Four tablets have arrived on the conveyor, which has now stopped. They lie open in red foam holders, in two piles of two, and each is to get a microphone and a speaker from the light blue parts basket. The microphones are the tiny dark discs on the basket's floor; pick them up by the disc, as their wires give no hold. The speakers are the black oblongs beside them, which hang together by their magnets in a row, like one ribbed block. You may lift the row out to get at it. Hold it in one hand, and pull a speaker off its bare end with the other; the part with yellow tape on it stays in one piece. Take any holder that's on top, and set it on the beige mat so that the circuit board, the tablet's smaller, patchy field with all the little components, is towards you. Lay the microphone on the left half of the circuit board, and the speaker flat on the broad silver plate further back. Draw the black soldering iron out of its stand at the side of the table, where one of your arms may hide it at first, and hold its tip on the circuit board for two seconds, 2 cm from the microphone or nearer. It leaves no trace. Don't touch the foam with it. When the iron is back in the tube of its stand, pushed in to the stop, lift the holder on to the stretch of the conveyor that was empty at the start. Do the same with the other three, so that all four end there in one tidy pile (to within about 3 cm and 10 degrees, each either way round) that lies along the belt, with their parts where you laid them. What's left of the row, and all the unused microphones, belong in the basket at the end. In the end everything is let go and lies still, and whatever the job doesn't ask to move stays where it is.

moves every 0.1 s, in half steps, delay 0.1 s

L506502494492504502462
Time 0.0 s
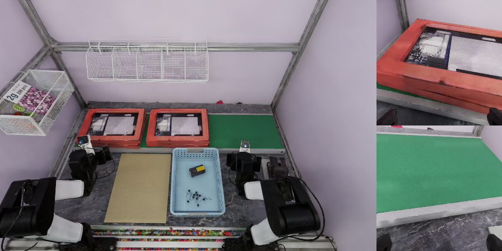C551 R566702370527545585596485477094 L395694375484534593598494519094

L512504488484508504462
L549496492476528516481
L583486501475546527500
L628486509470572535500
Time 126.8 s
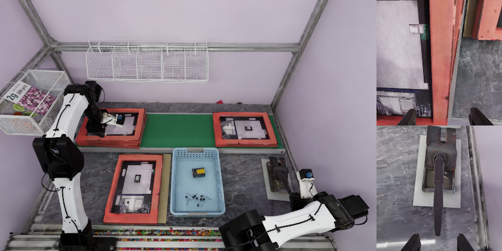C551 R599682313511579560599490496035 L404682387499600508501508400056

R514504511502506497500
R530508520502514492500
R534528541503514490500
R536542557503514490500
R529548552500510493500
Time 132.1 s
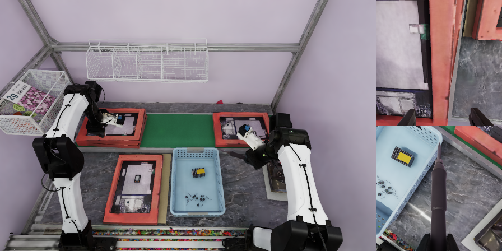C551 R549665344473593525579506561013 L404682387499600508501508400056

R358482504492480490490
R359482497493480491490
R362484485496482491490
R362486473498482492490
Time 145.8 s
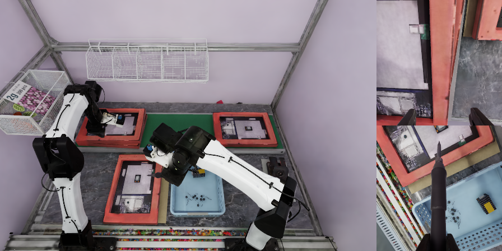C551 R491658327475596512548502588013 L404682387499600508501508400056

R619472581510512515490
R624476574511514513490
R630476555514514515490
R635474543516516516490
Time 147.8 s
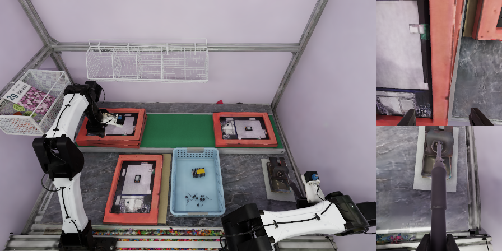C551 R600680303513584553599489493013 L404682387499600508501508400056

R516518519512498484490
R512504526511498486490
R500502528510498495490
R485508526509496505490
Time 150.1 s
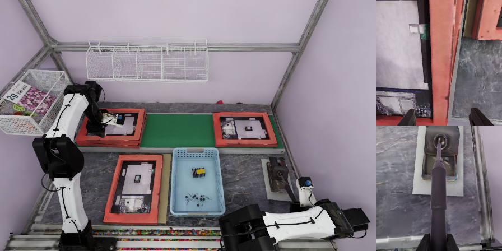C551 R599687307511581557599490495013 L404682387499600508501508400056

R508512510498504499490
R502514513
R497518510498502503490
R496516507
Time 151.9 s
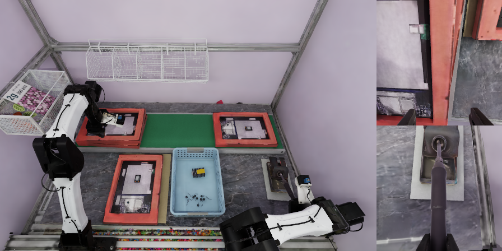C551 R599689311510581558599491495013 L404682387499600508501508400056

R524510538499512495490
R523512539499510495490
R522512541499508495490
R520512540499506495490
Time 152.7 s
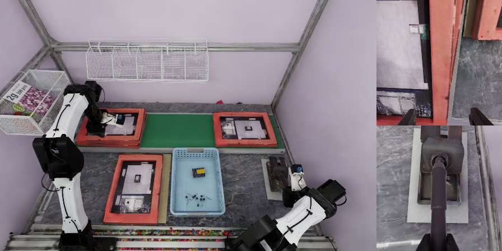C551 R600694322511582556599491494013 L404682387499600508501508400056

R506508513499498497490
R505506508
R504504505
R503502502
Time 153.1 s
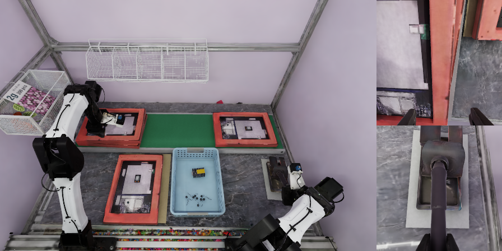C551 R600695324511582556599491494013 L404682387499600508501508400056

R503502502
R503502502
R503502502
R503502502
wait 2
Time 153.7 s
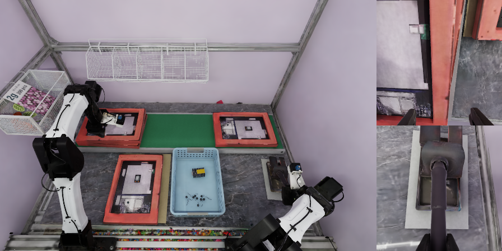C551 R600695324511582556599490494013 L404682387499600508501508400056

hold
R498500496499500502540
R494500494498498503540
R486494485497496505533
R478488478496496507506
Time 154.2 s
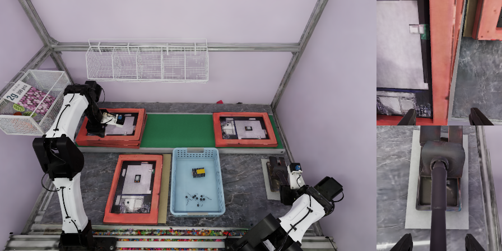C551 R600695324510583555599491495054 L404682387499600508501508400056

R477466465495500509500
R481444454498504508500
R480426474495510513500
R471424499492514521500
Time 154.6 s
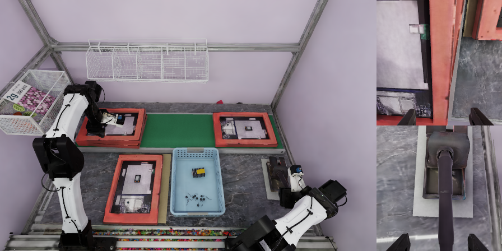C551 R599690319510584553599494492056 L404682387499600508501508400056

R444436555485512533500
R429450591476514544500
R411462605469512544500
R409470602466516538500
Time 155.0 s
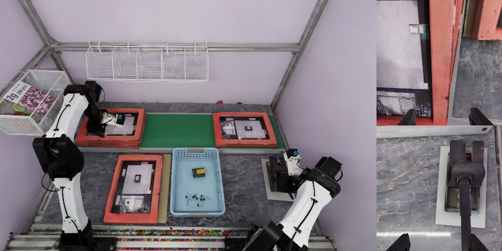C551 R587681335491588546599510499056 L404682387499600508501508400056

R398476586463518527500
R390474579465518519500
R383482567465518512500
R379488558465518507500
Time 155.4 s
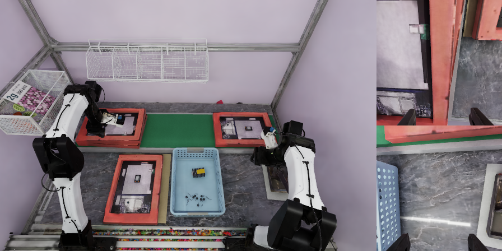C551 R566678352478593531597523500056 L404682387499600508501508400056

R372494542467516504500
R368496533471516499500
R366500518473516495500
R365502508475516492500
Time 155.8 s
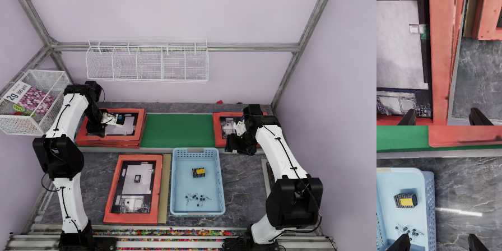C551 R539678360476596516597525499056 L404682387499600508501508400056

R365506496477516488500
R366508490480516486500
R368512475484516484500
R373514463487516483500
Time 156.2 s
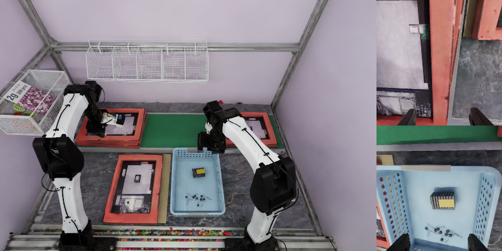C551 R511681358478597507598522498056 L404682387499600508501508400056

R380516447490516482500
R385516438491514480500
R386518434493514480500
R386518434495512481500
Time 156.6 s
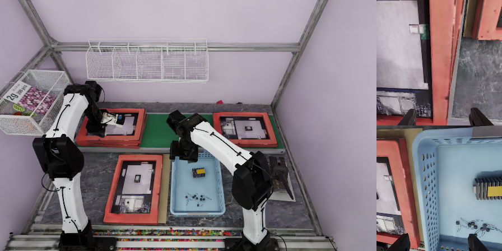C551 R489684349483599501599517499056 L404682387499600508501508400057

R391532441499508483500
R397542450501506487500
R445550474501504487500
R485550493501504487500
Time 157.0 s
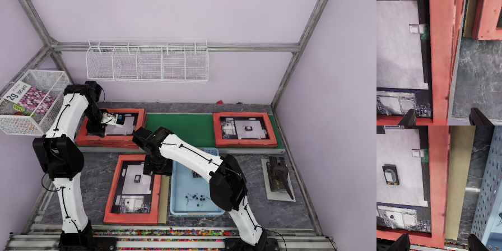C551 R465692335488599497599512502056 L404682387499600508501508400057

R512528512503506490500
R520514521505508491500
R520508521505506491500
R521506520505506491500
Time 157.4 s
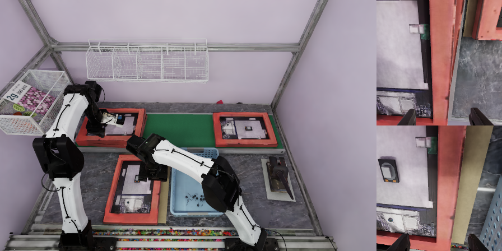C551 R464694334489599497599511502056 L404682387499600508501508400057

R521506520505506491500
R522506518505506491500
R519506516502504492500
R514504508501502494500
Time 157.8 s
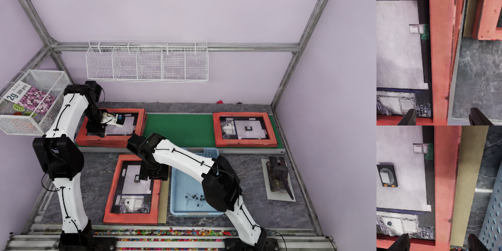C551 R466695336490600499600510500056 L404682387499600508501508400057

R509502501
R504502498
hold
hold
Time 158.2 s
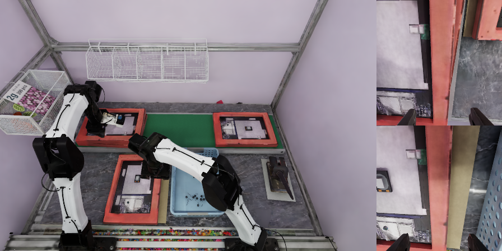C551 R467695336492600500600508500056 L404682387499600508501508400057

hold
hold
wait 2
R487512506503500507500
R476528513505500510500
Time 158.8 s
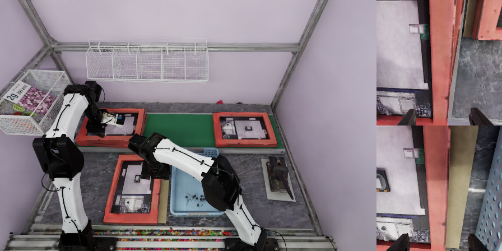C551 R467696336493600500600507499056 L404682387499600508501508400057

R477562512505500510500
R479586508503500507500
R485582502501500503500
R486564503
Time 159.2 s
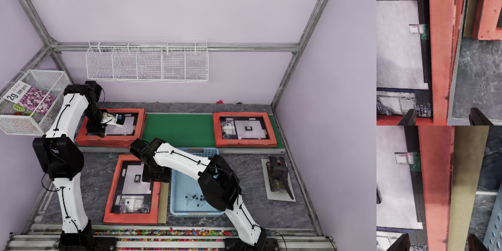C551 R467707337493600500600507500056 L404682387499600508501508400057

R490540501501500503500
R495528497
R494518499
R495514497
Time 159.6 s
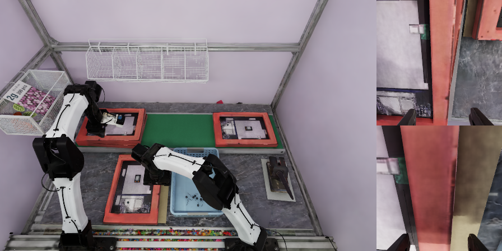C551 R467713337494600499600506500056 L404682387499600508501508400057

R492506498
R492502498
R495504497
R495504497
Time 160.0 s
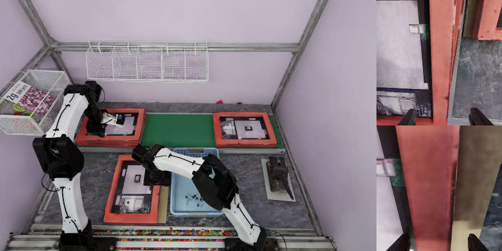C551 R467713337493600500600507500056 L404682387499600508501508400057

R495502497
R495500497
R498500496
R498500496
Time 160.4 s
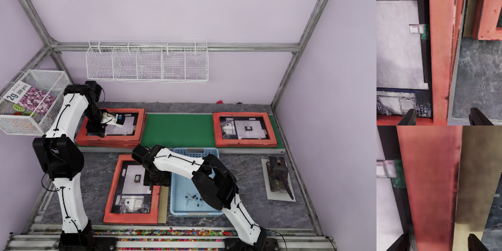C551 R466714337492600500600508499056 L404682387499600508501508400057

hold
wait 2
R495498497498500499460
R492496498498500499460
R499496497498500496462
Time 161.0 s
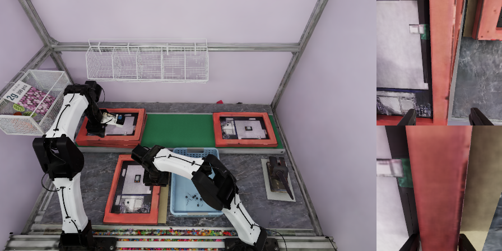C551 R465713337491600501600509499032 L404682387499600508501508400057

R498498499499500497469
R498498499498500499469
R498498499498500499469
R492478498498500503490
R488458497498500508490
R492410493499500513490
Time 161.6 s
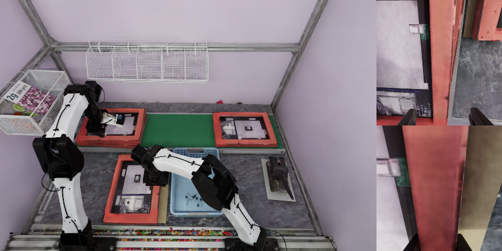C551 R465713337492600500600508499032 L404682387499600508501508400057

R496366491499500521490
R497322493502500524490
R494284499506502529490
R501278526515512537490
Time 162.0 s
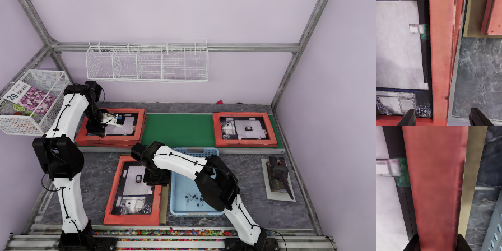C551 R468701334494600496600506499032 L404682387499600508501508400057

R521296543518522541490
R563356554515532533490
R592404569514542527490
R611442568511548521490
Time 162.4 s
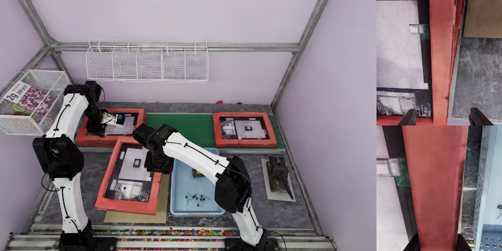C551 R475682340484599503598516487032 L404682387499600508501508400057

R611456564512548519490
R604454564514546520490
R597450567518546520490
R595452571521546520490
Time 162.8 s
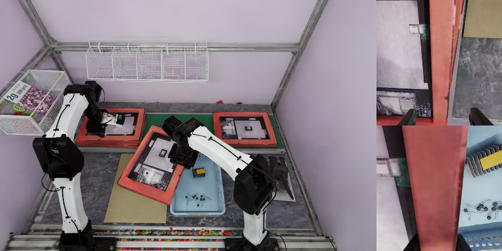C551 R497684346488599503591512461032 L404682387499600508501508400057

R597458572520548517490
R596466574520548514490
R597472575519548511490
R598468577520548510490
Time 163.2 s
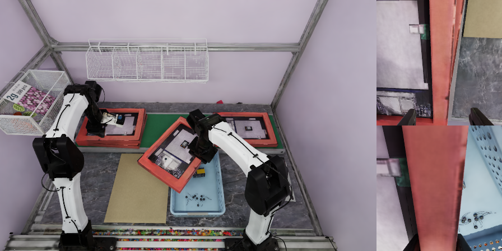C551 R515685354489599505578511438032 L404682387499600508501508400057

R601460577523550509490
R600454578524550510490
R600456578524550507490
R600456583525550505490
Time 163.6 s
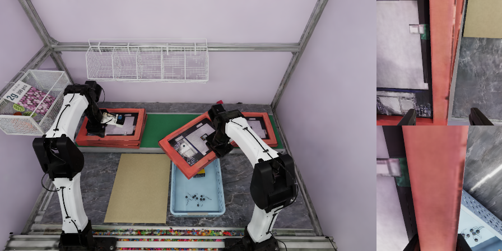C551 R533686361491599507558511419032 L404682387499600508501508400057

R599456587523548504490
R600458595524548503490
R602464594521548501490
R605466589517548499490
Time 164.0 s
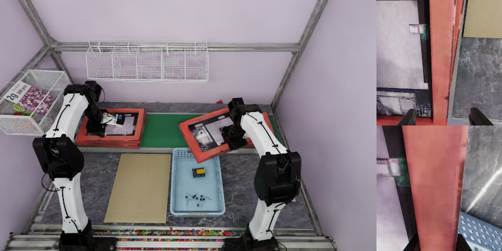C551 R549686371493599511535512407032 L404682387499600508501508400057

R606464587517548499490
R610460596522548499490 L501514514506502490500
R614456606525546497490 L504526528511504481500
R599480603525536494490 L502558527511504478500
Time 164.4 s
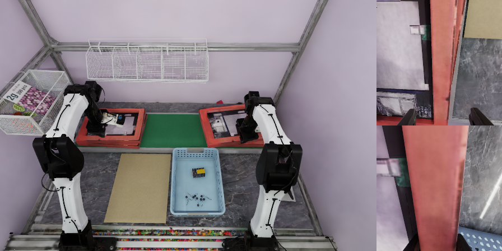C551 R565686383496599512511513401032 L404684388502600508501508400057

R581504595523526493490 L497578524511502478500
R548530559513514494490 L498572515505502487500
R526540539510506495490 L501548514507500492500
R513538510500502496490 L503524514508502495500
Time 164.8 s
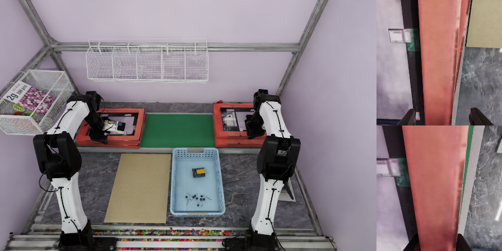C551 R574695390498599510500510401032 L403697388509599507502507400057

R511538486492502498490 L506526501502502497500
R512518496 L505516499
R512504500 L503508502
R511500502 L504500505
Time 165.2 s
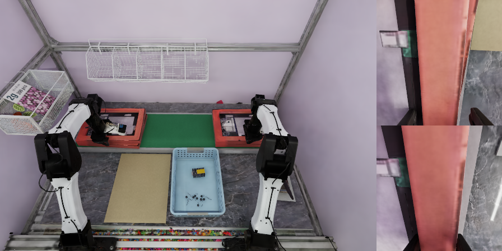C551 R573700388499600507501507400032 L404700388509599506502506400057

R510500503 L503500502
R510500503 L503500502
R510500503 L504500500
R508500502
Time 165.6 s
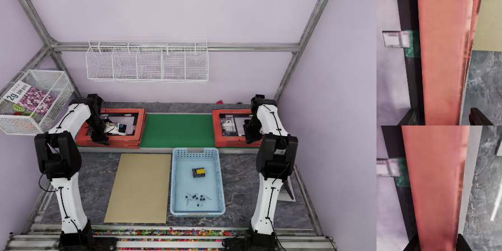C551 R573700388499600507501507400032 L404700389509599507501507400057

R508500502
R507500500
R507498500
R506498501
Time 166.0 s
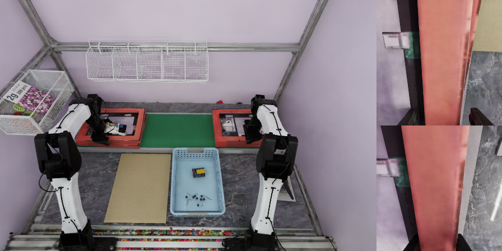C551 R573700388499600507501507400032 L404700389509599507501507400057

R506498501
R506498501
R507490497499500497515 L502498501501500498460
R505482491499500497515 L501496503500500500460
R503470483498498496514 L499498497497498501462
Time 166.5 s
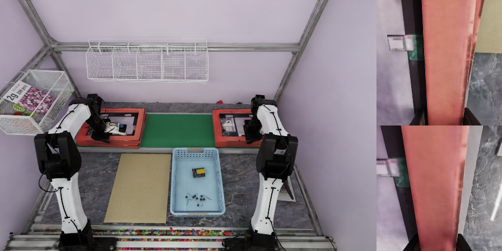C551 R574700388499600507500507400038 L404700389511599508501508400035

R497456475493496496500 L498498499499498502469
R489410479500488496500 L498498499499498502469
R489364487509482493500 L498498499499500502469
R469372493516444493500 L499474509506498501490
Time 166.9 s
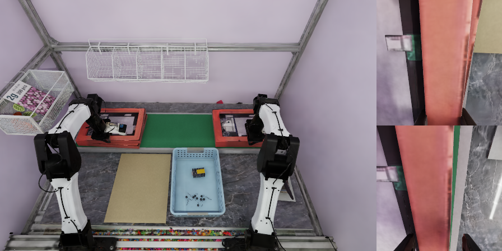C551 R575696388499600506500506400045 L404700389511599508501508400031

R447400487517408491500 L499450518514496499490
R427444470508384491500 L507416520524484498490
R410472467505372491500 L513384522535470500490
R406484467504368493500 L547382495541442497490
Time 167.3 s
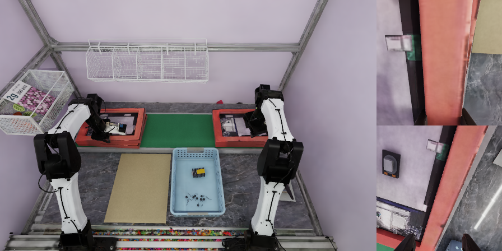C551 R569684386498599513543513410045 L405697387511599508506508400031

R409482469507368492500 L575394475547420495490
R415474470513368494500 L606428444536406494490
R415472467515368495500 L616454439527396493490
R417474464516368496500 L607474443522390494490
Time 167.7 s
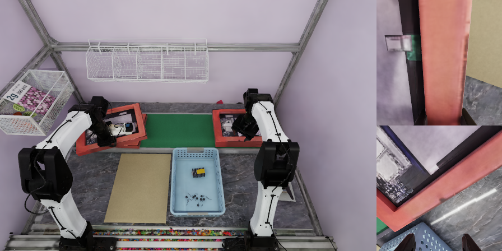C551 R557685381493599510586511451045 L422688371507598518539514409031

R415476463517368499500 L597482444518384497490
R417480460519368500500 L586486446517382503490
R417480460521368501500 L580488448516382508490
R419480456522368502500 L572486445515386509490
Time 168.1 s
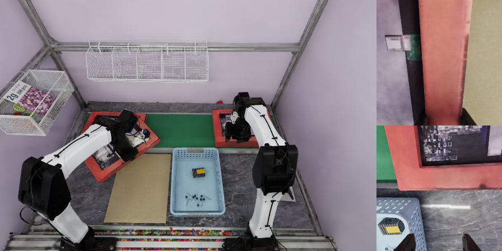C551 R547686375488599508599512510045 L443689355499599514575510435031

R420478454522368502500 L564484440514388511490
R422480451524368503500 L560482447514392511490
R424482448525368505500 L561482457516396512490
R426484444525368505500 L563506473518414509490
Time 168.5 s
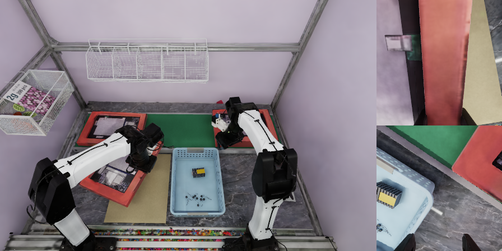C551 R538686369483598507580509559045 L456689343493599510594510469031

R427484442526368506500 L561532480519428507490
R426490444527370509500 L533574499517456503490
R426496449527372509500 L515604518517478499490
R433526455524390510500 L491606523513492501490
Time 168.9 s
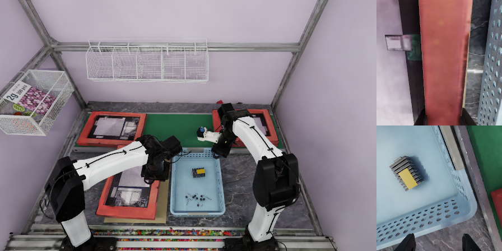C551 R529687360478598504525502597045 L468698335492599509600509496031

R439554461520408510500 L486588524510496503490
R456566464507444509500 L496562523508496502490
R465562472496472507500 L500548516504496500490
R473532486496486507500 L496532514504498505490
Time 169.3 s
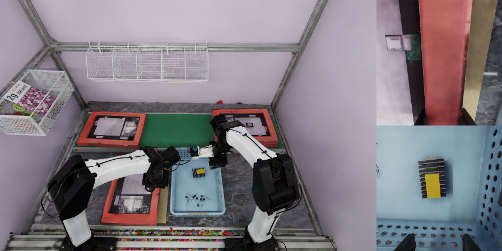C551 R525698354477597499494499600045 L467710334494600507600506498031

R476518490496490507500 L492518514505498508490
R477504488496492507500 L489514514505498508490
R478500487496492507500 L489512514505498508490
R480500483494492506500 L489512514505498508490
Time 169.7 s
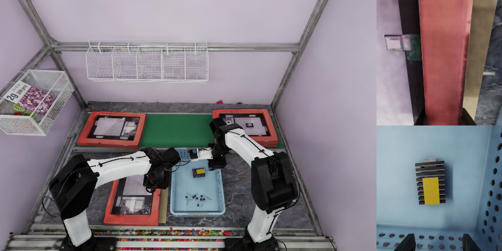C551 R524701355476597500493498600045 L468711334494600507600506498031

R481500481494492506500 L489512514505498508490
R484500484495492504500 L488512512505500508490
R490502485495494501500 L489508510505500508490
R496502491 L490502508503500507490
